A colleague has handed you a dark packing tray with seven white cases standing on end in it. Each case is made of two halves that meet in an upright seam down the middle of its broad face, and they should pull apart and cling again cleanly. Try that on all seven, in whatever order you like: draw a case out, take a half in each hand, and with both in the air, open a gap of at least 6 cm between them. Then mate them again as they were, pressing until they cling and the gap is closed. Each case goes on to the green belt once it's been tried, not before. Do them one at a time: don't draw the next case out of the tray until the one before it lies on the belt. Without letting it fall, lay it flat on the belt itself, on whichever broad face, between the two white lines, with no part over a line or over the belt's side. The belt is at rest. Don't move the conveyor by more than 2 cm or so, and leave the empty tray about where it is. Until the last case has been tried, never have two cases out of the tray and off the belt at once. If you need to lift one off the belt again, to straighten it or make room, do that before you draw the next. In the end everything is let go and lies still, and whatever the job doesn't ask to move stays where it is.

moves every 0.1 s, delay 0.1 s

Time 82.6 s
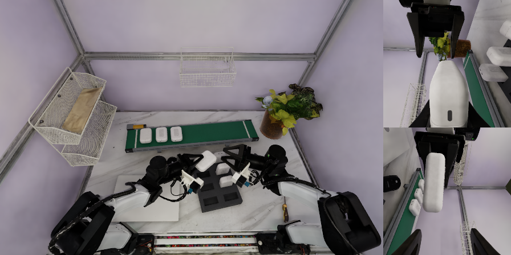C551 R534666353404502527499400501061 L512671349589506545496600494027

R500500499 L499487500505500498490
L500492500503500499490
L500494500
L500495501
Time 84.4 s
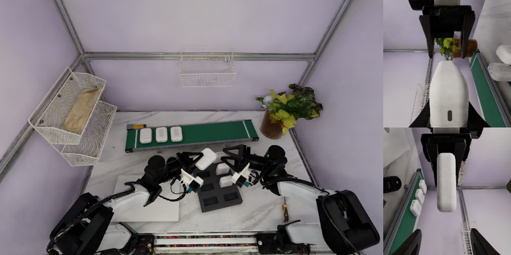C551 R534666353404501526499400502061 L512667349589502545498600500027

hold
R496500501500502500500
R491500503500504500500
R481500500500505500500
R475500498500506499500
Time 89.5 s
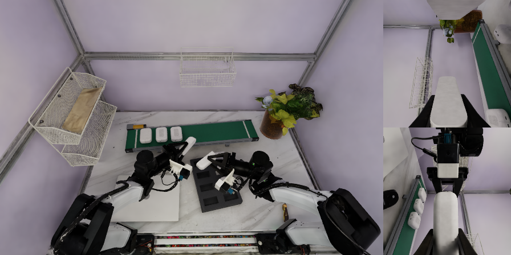C551 R518666346404502528498400502027 L500667360581502559499600499027

L530500474500511500490
L525500478500509500490
L520500481500508500490
L514500485500506500490
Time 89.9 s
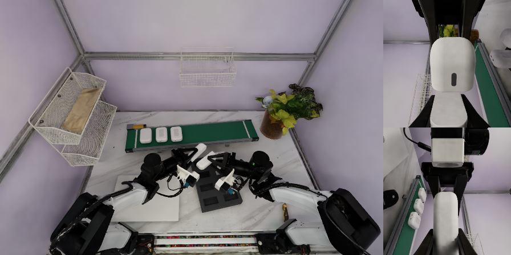C551 R518666346404502528498400502027 L508667353587501550499600500027

L512500487500506500490
R501501503500501500490 L516500481500508500490
R501501505500503500490 L521500475500511500490
R502501506500504500490 L524500469500514500490
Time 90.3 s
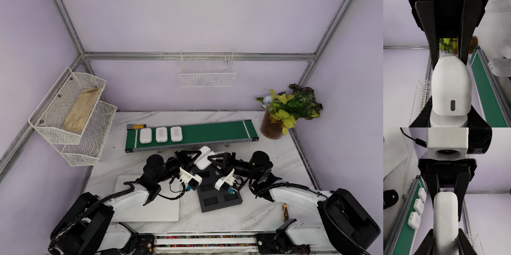C551 R519666346404502527499400502027 L511667350589502546498600499027

R502502509499505500490 L526499464500517500490
R502501510499505500490 L527499461500518500490
R501502511499506500490 L527499461500519500490
R501501512500507500490 L526499461500519500490
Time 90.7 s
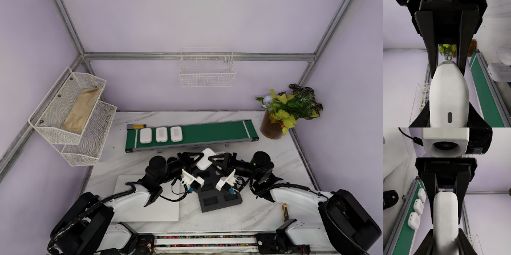C551 R519666346404502527499400502027 L513667349589502546498600499027

R500501512500507500490 L525499462501519500490
R500501513500507500490 L524499462501519500490
R499501513499507499490 L524499462501519500490
R499501513499506499490 L524499462501519500490
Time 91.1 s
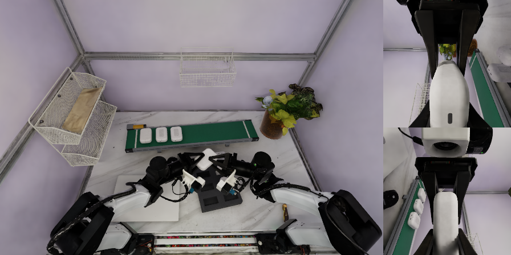C551 R520666346404501527499400502027 L513667349589502546498600499027

R499501513499506499490 L523499462501520500490
R499501513499506500490 L523499462501520500490
R499501513500506500490 L523499462501520500490
R497501508499503499490 L511499480501511500490
R496501504499500499490 L498499498501503500490
R496501504 L495499501501502500540
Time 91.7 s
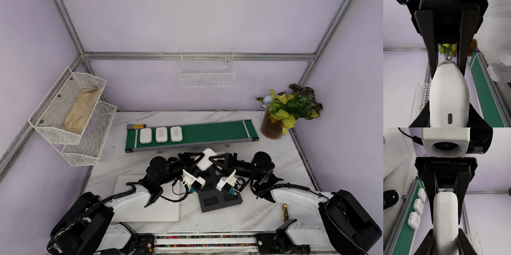C551 R520666346404502527499400502027 L513667349589502546498600499027

R496501504 L493499504501501500540
R496500504 L495501503500500500540
R496499504 L499503501499500501527
R496498504 L499510501491495502520
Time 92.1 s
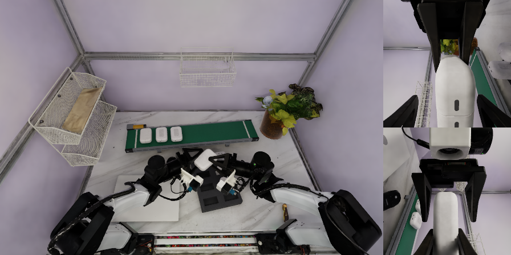C551 R519667346404503527498400503027 L512667350588502547499600499078

R498497503 L497517503484489503508
R499497502 L495516502472481501500
R500498501 L494512499464476499500
L493508498455469497500
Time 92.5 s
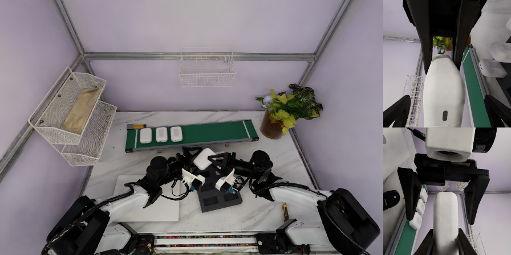C551 R519667347404503527498400503027 L512670350582512555500598480091

L490511499448464496500
L490519496441463497500
L488527492437463497500
L487531487435464498500
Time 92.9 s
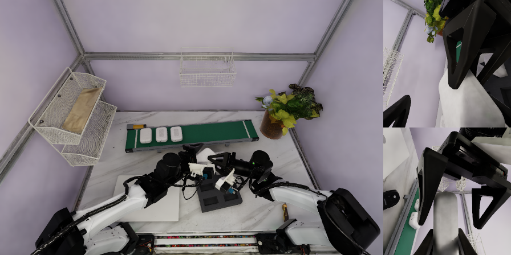C551 R519667347404503527498400503027 L514665349569531565517581444091

L488532482433464498500
L487530479436466499500
L486528476440467499500
L487523478451473499500
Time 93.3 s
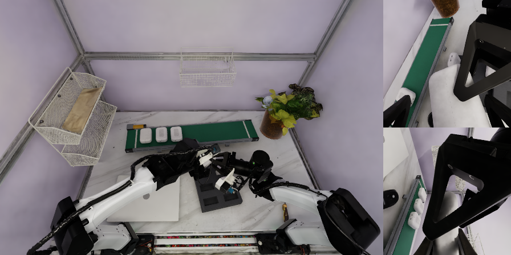C551 R519666347404502527498400502027 L515666348550567554548530418091

L491517482461478498500
L493511488474485498500
L495506493484489498500
L496504493491494500500
